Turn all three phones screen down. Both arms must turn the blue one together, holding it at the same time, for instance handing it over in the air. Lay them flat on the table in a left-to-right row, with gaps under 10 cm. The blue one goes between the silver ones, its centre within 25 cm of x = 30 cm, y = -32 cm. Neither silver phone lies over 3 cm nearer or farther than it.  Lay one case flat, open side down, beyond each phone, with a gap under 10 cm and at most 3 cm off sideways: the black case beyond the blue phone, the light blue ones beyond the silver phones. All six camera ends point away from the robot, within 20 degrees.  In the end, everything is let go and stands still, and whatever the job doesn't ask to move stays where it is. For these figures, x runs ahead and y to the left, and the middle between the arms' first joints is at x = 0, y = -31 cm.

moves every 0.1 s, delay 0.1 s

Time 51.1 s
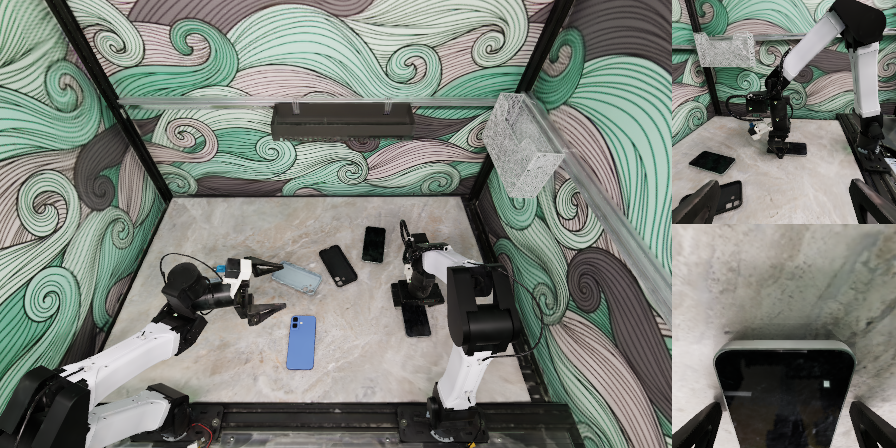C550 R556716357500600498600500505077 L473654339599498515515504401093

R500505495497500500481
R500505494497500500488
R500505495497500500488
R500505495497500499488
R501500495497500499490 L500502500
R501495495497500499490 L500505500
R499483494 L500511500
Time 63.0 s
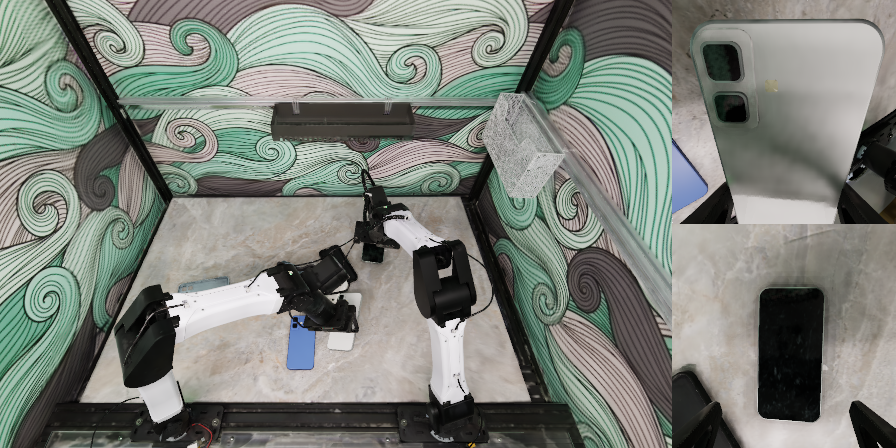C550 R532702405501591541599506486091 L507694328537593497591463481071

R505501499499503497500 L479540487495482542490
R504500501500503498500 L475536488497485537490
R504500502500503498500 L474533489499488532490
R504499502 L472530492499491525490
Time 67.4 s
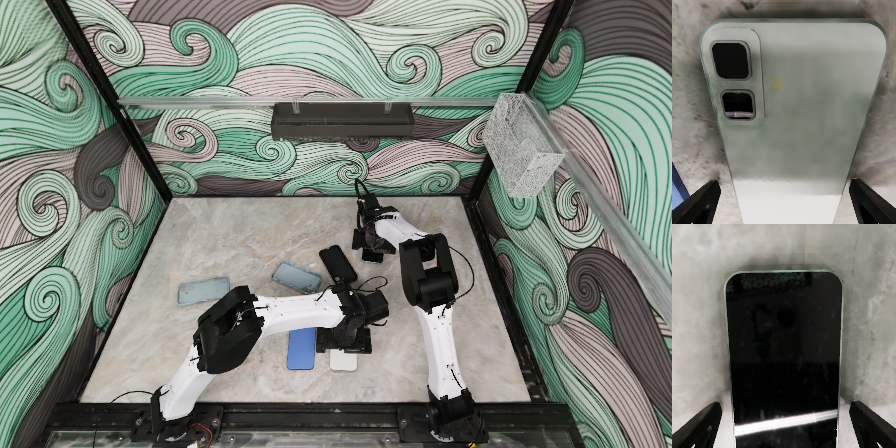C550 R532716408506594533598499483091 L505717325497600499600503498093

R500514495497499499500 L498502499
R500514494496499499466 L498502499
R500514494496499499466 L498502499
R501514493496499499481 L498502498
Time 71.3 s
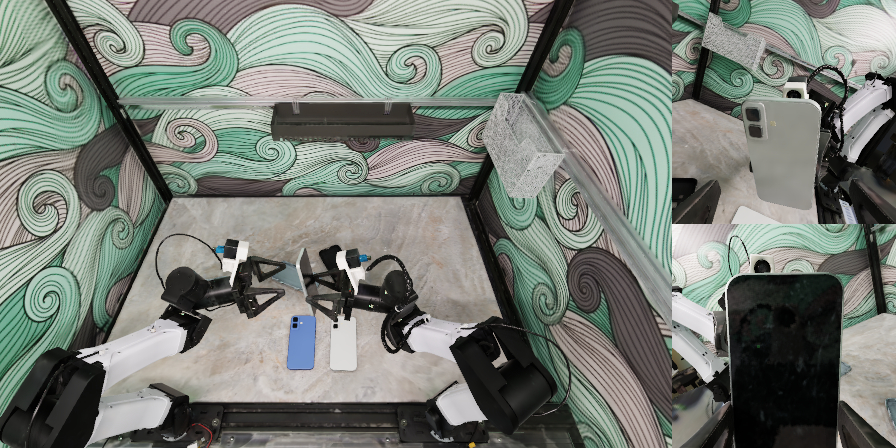C550 R486658340401491514510536593070 L473649341598488516510463408093

R502476490511497507490 L497478495514500496500
R502476490510497506490 L497479496514500496500
R502477490510497506490 L497480496513500496500
R502477490510498506490 L497480496513500497500
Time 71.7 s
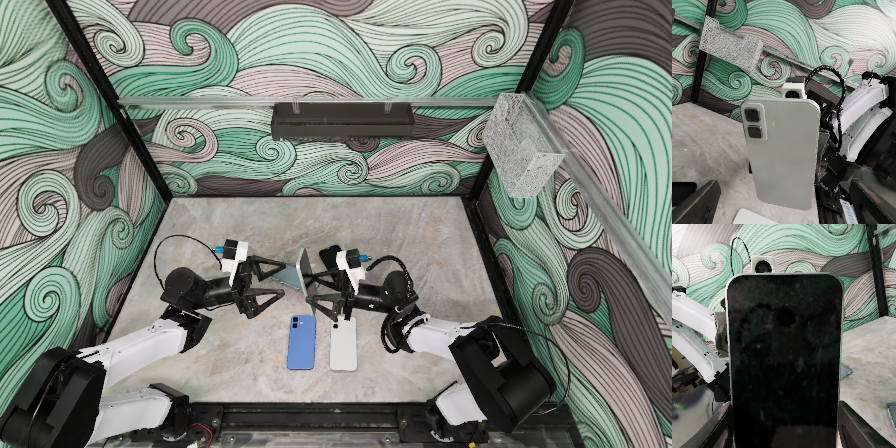C550 R485657340401490514509536593070 L473649341598487515510465407093

R503477491510498506490 L497480495513500497500
R503477491510498506490 L497480495512500497500
R503477491510498506490 L497480496512500497500
R503477491510498506490 L497480495512500497500
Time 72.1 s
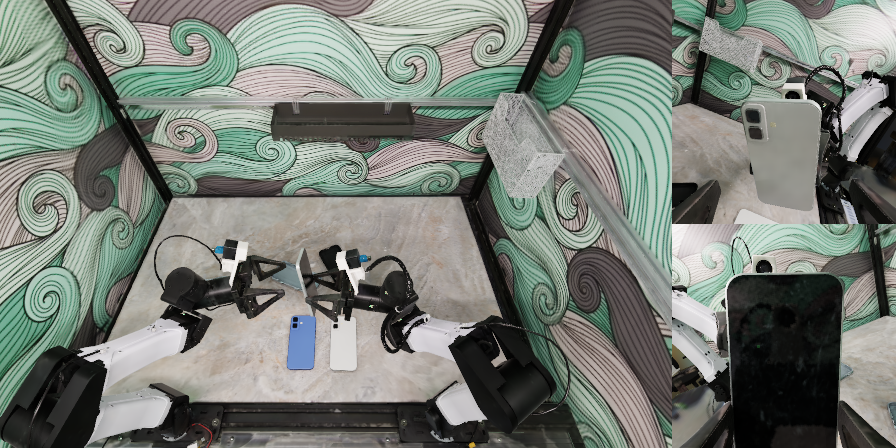C550 R485657340401490513509536593070 L473649341598487515510465407093

R503477491510498506490 L497480495512500497500
R503477491510498506490 L497480496512500497500
R503477491510498506490 L497480496512500497500
R503477491510498506490 L497480495512500497500
R503478492509498505490 L497480496512500497500
R503481493508499505490 L497480496512500497500
R502485495506499504490 L497480495512500497500
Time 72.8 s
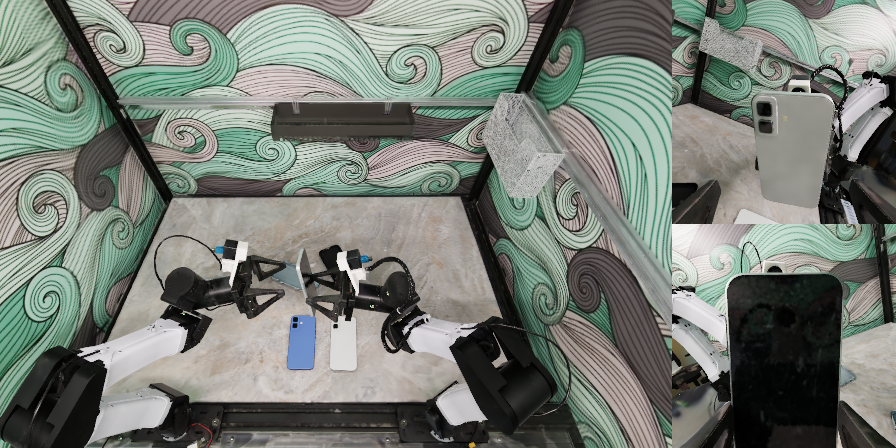C550 R486654338401487510506531595070 L473649341598487515510465407093

R501491498504500502490 L497480495512500497500
R501493498 L497480496512500497500
R501494499 L497480496512500497500
R501494499 L497480496512500497500
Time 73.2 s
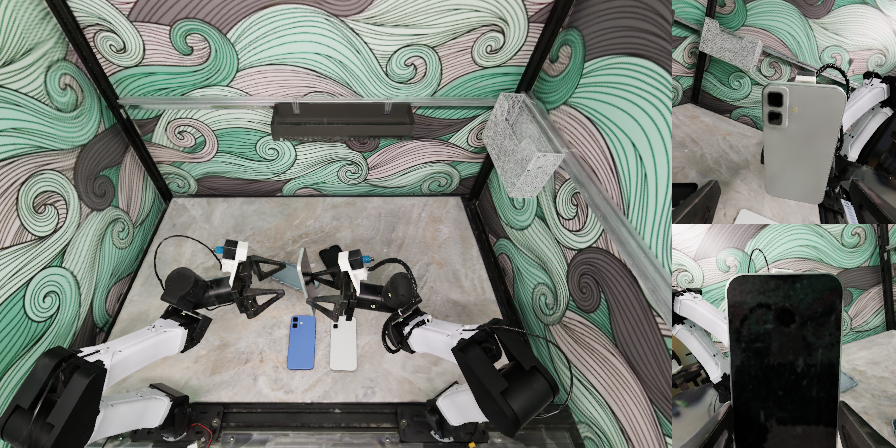C550 R486653337402486510505529596070 L473649341598487515510465407093

R501495499 L497480495512500497500
R501495499 L497480495512500497500
R501495499 L497480495511500497500
R501495500 L497480496511500496500
R501495499 L497481496511500497500
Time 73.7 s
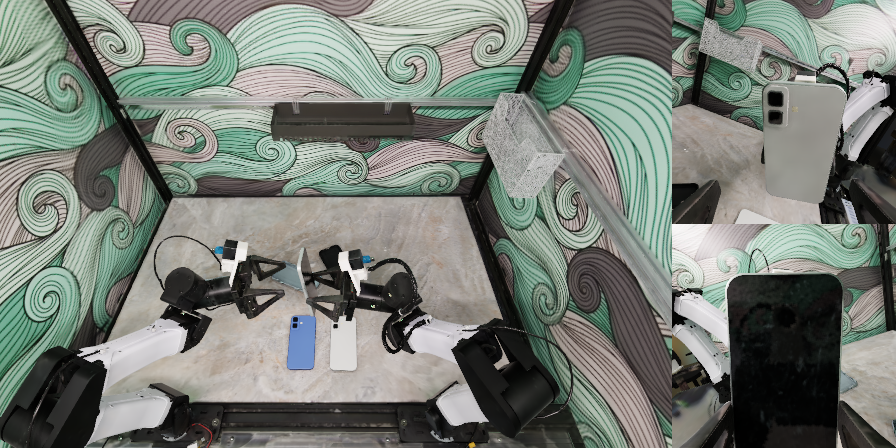C550 R486653337402486510505529596070 L473649340598487515510466406093

R501495500 L497481496510500497500
R501495500 L498483496510500497500
R500495499 L498483496510500497500
R500495499 L498483496510500497500
R501495500 L498483496509500497500
R501495500 L498483496509500497500
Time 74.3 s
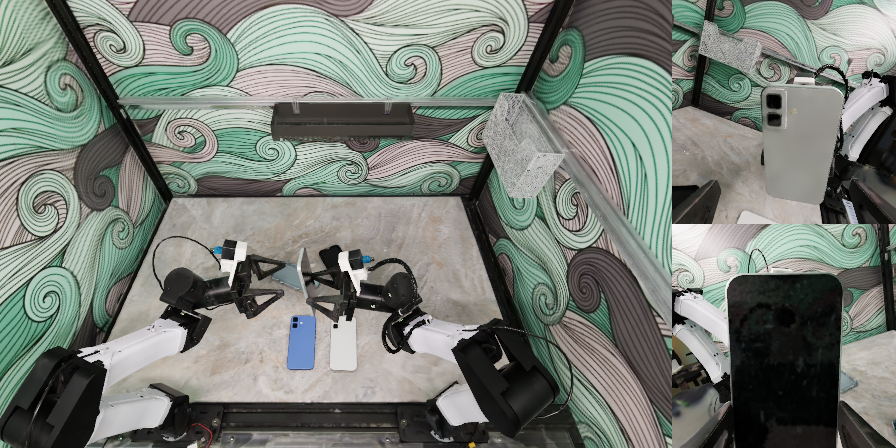C550 R486653337402486510505529596070 L473648340598486515510468406093

R501495500 L498484497509500497500
R501495500 L498485497508500497500
R501495500 L498485497508500498500
R500495499 L498487497507500498500
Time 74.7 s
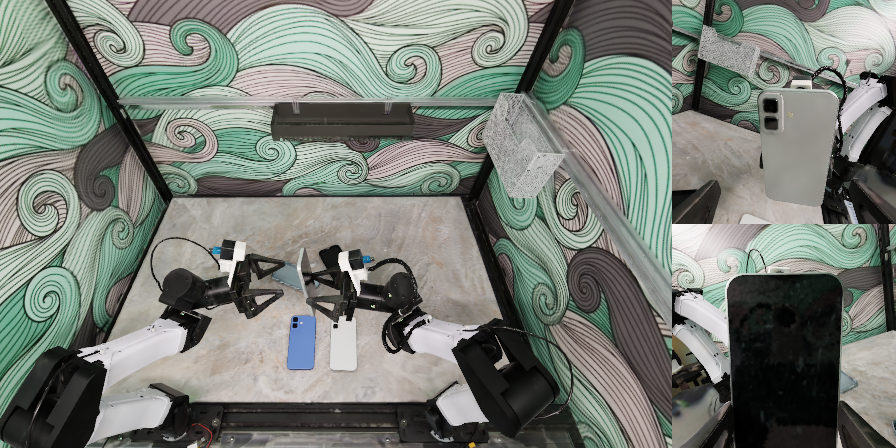C550 R486653337402485510505529596070 L473647340598485515510470405093

R500496500 L498487497506500498500
R500498501 L498487498506500498500
L498487498506500498500
L498487498506500498500
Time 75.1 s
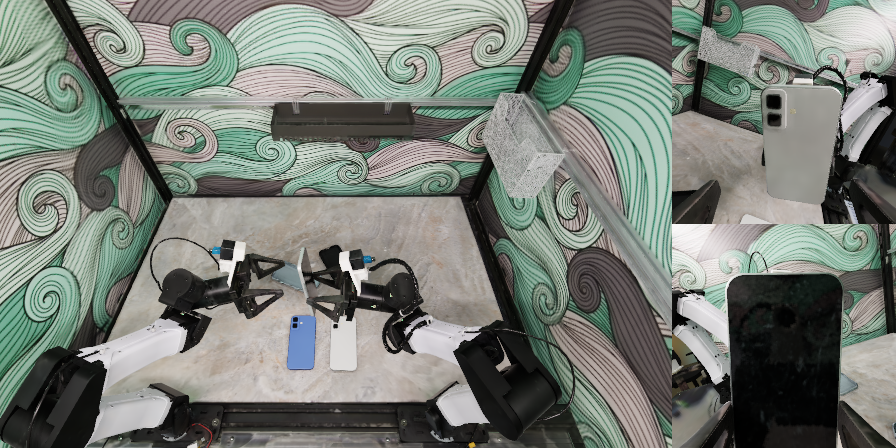C550 R486652337402485510505528596070 L473647340598485515510470405093

L502487498506501498500
L506487498505502498500
L512483498506504498500
L518480498507506498500
L522481498506507498500
L523483498506507498500
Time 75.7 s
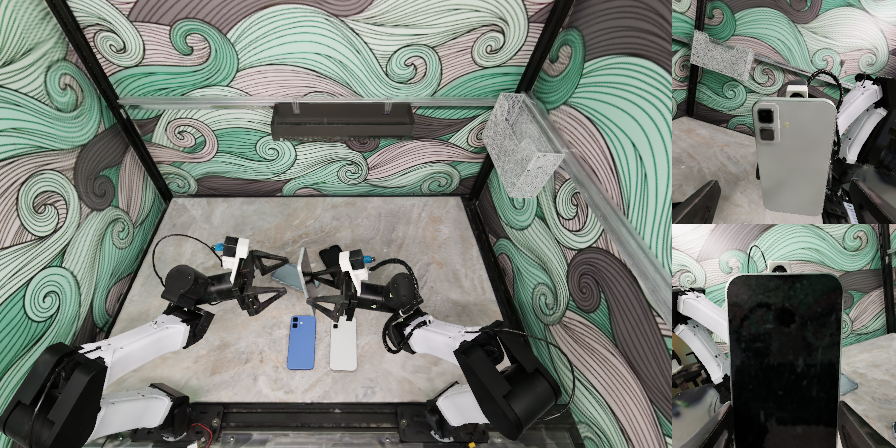C550 R486652337402485510505528596070 L477643340598483509505473404093

L521487499504507498500
L520489500504506499500
L516490500503505498500
L514490498503504498500
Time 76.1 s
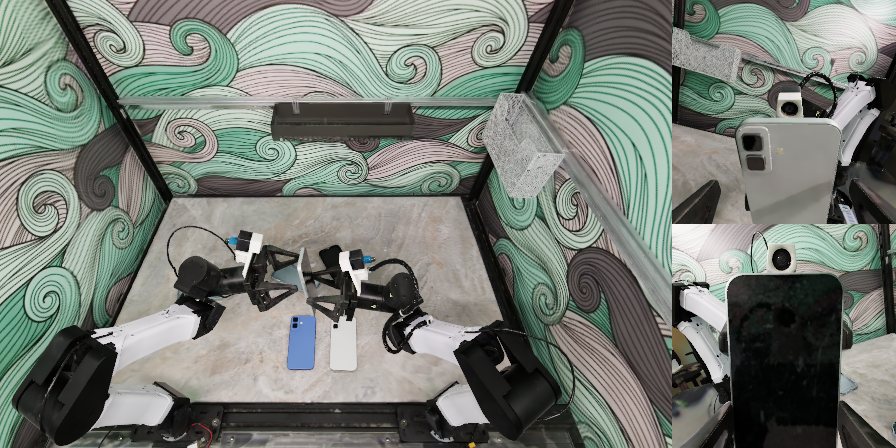C550 R486652337402485510505528596070 L483641340599483503498474403093

L511492498503503499500
L508491498503502499500
L506492500503501499500
L504494500
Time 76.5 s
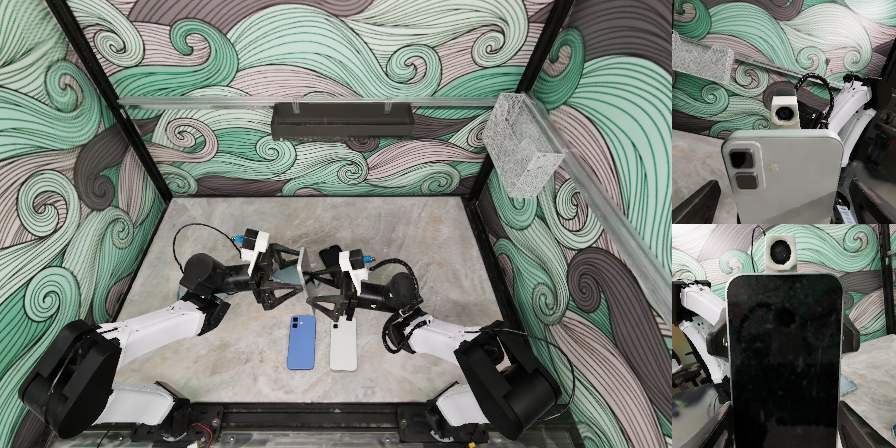C550 R486652337402485509505527596070 L485640339598483500496476403093

L504496500501501499465
L504496501501501499465
L504496500501501499482
L504495500502501499489
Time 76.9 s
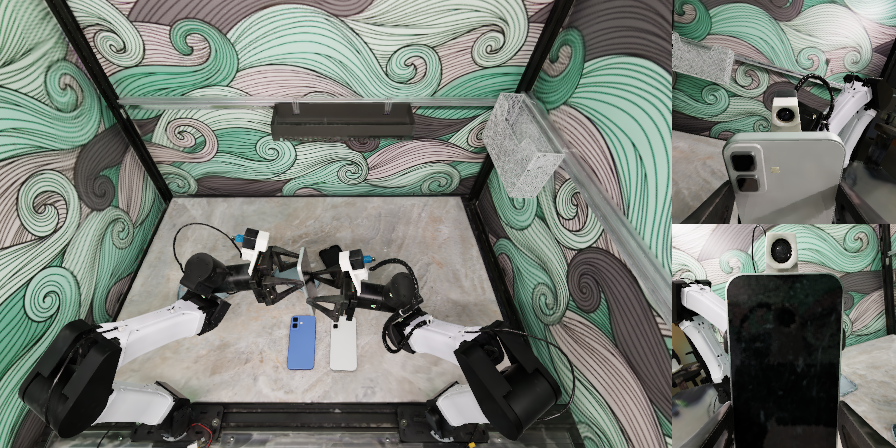C550 R486652337402485509505527596070 L485640340598483501496476403071

L503496500501501499489
L503496500501501499489
L504496500
L504496500
L503495500
L503496500
L504496499
L504496499
L503495500
L503495500
L503496500
L503496499
L503495499
L503495500
L503496500
L504495500
L503495499
L503495500
L504496499
L503495499
L503496500
L504496500
L504495500
L503495500
L503495499
L504495499
L503495499
R500500500499500500523 L503496500
R500500500499500500523 L504496499
R500501499499500500517 L503495499
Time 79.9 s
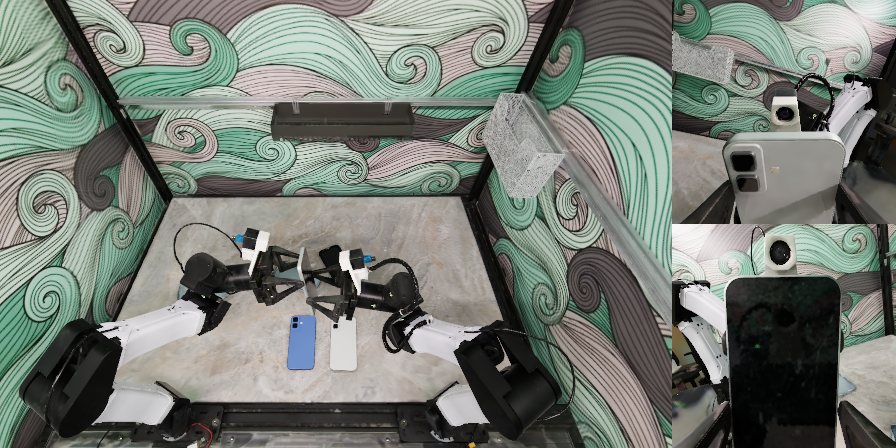C550 R486651338402484512507527596091 L485641340599483500496475403071

R500504496 L503493499
R500505494499497499500 L502492499503501498490
R499505492499496499500 L502491498503501498490
R505506492500497499500 L500491498503501498490
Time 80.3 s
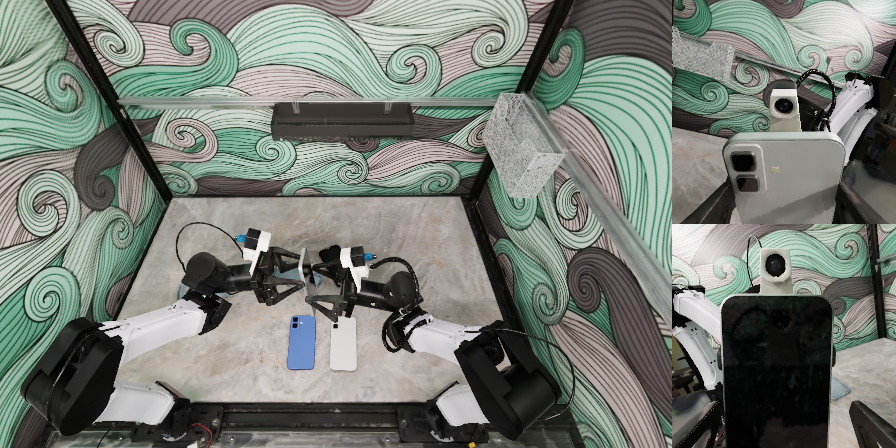C550 R486650339402483514509527596091 L485642340599484500496474404071

R510507491500499499500 L497491498503500498490
R520510490500502499500 L492494499502499498490
R530512489500505498500 L488496498500499499490
R530517495499509496500 L483502498494496501490
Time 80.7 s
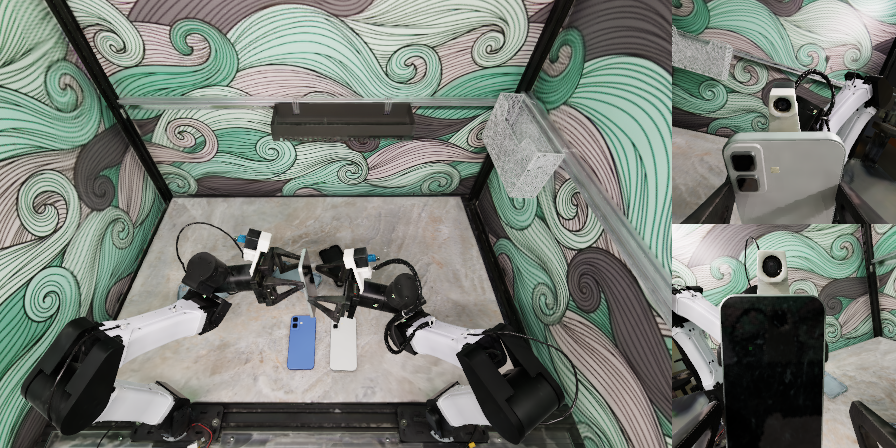C550 R491651339403483518513528595091 L484643340599485500496473404071

R525522501497511493500 L482505495489493502490
R509534511492511487500 L480512494482490505490
R499545520488511481500 L480519498477486508490
R488555529485511474500 L476530503470481513490
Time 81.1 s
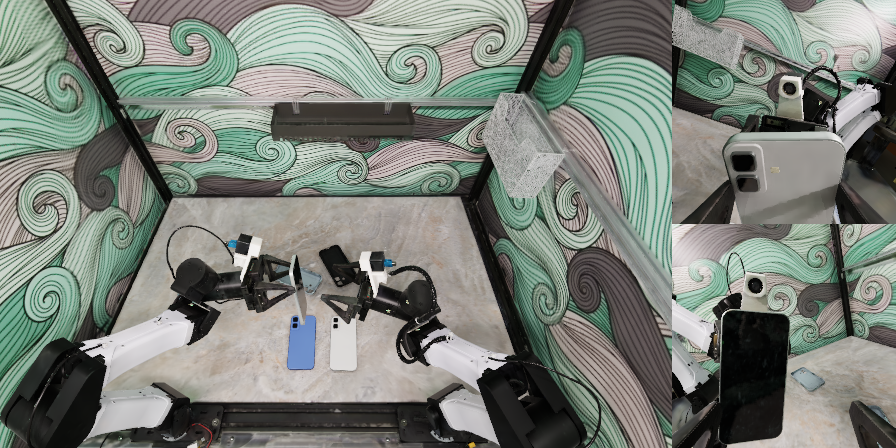C550 R496655343406490533529529591091 L478646337599490509504461408071

R482556535486511469500 L474540505465478517490
R478564538486508461500 L471551506462475522490
R479573538485506455500 L468561505459474527490
R482579535485502450500 L465566504458474533490
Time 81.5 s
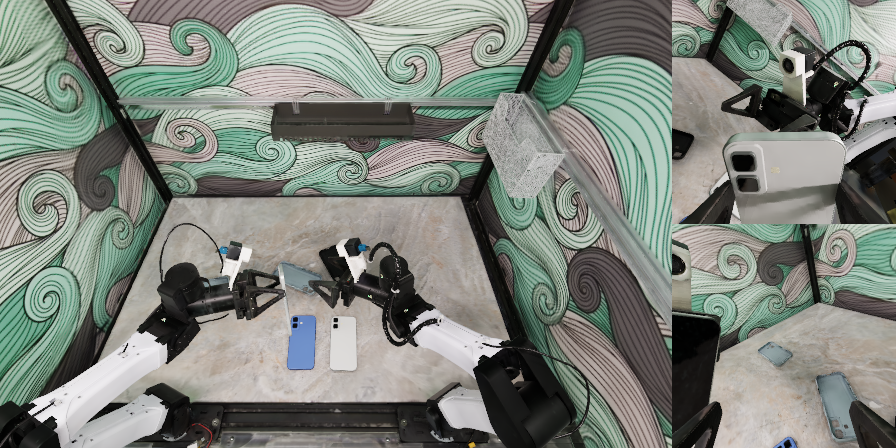C550 R488666359414522545550526583091 L470657338594515530532436430071

R484582530485498447500 L462562501460476536490
R488581524485492447500 L460559498464478540490
R492578519485488448500 L459561495465481542490
R498571511486485452500 L459562492467484544490
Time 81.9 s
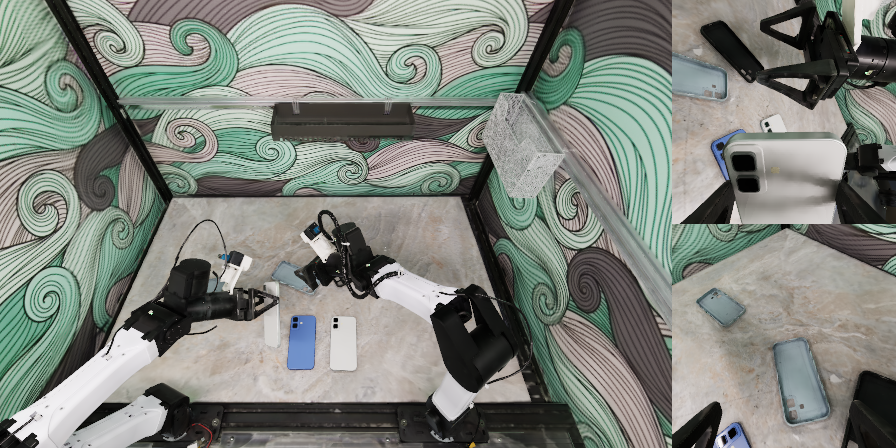C550 R480684375436565541559507580091 L460675340572561535570435470071

R501564504486484457500 L459559489469488544490
R505551494486485467500 L461552489473492542490
R507540488487487475500 L462546491476494541490
R509528481488490484500 L466539492479497537490
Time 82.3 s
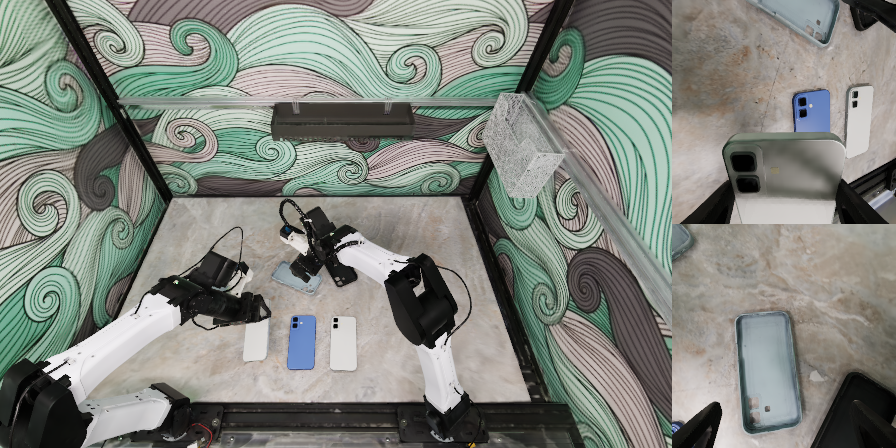C550 R477697383460586531551493586091 L449695338535593515594466495071

R508518480490493491500 L469533492482499533490
R505514480491494496500 L474528492485499527490
R501512483492495498500 L478524492488500523490
R499510484493496500500 L484519493492500516490
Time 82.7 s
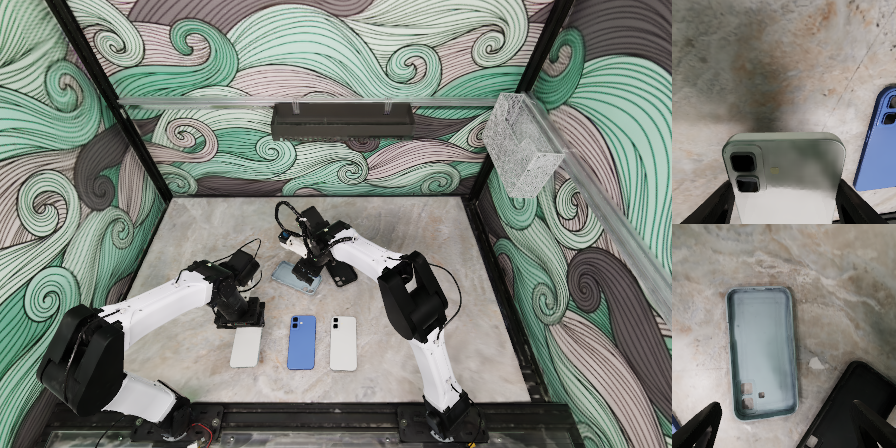C550 R480699381467590527548491587091 L442706337507600499600493498071

R498509485493496500500 L489515494495500511490
R498510485493496501500 L493514495497499506490
R497510485493496501500 L495516495497499504490
R497509485493496501500 L495519492497499504490
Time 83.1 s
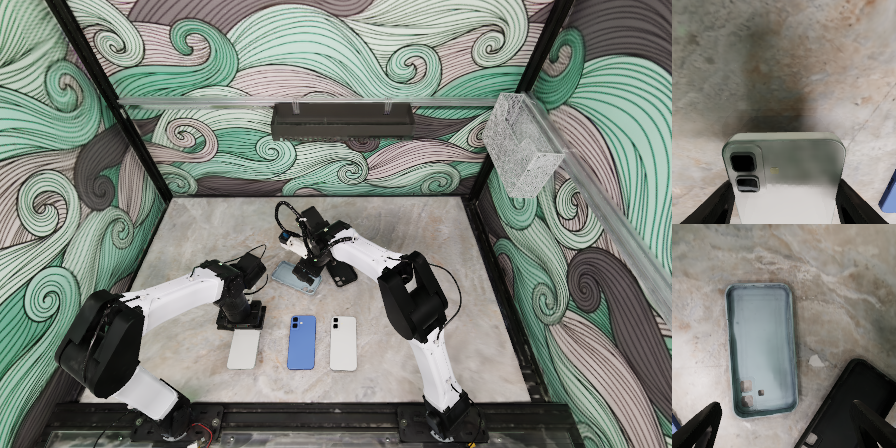C550 R480699381467590527548491587091 L441710338502600498600498497071

R497509485493496501500 L494520491496499504490
R497509485493496501500 L494519491497499504490
R497509485493496501500 L495517492497499504490
R497509485493496501500 L495514492497499504490
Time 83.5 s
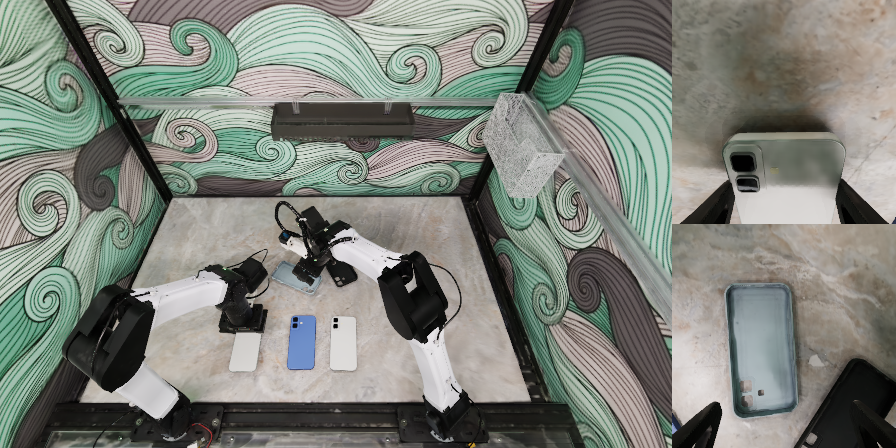C550 R480699381467591527548491588091 L441716337501600497600499497071

R497509486493496501500 L495511492497499504490
R497508489494497502500 L495510489496499503490
R498507492496498501500 L494510487495499503490
R499506494497498501500 L494510486494499503490
